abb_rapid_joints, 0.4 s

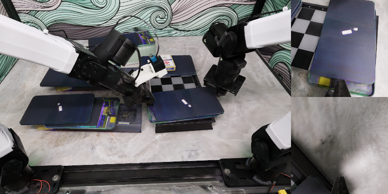R joints 18 78 42 -42 12 56, 246 -259 55, 27 -13 -95, -62 -78 -7, 0. L joints -52 89 46 -7 15 17, 201 -32 87, 17 -66 -73, -97 -26 1, 0. Camera -218 -13 508, 71 -1 -70, -3 -100 -2
T_ROB_R: MoveAbsJ [18.1,78.0,42.0,-42.2,11.9,55.9], vmax, fine, tool0;
T_ROB_R: g_MoveTo 0.0;
T_ROB_L: MoveAbsJ [-52.1,89.0,46.4,-7.1,15.4,16.6], vmax, fine, tool0;
T_ROB_L: g_MoveTo 0.0;

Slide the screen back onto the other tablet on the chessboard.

T_ROB_R: MoveAbsJ [21.6,78.7,42.3,-43.9,11.9,60.4], vmax, fine, tool0;
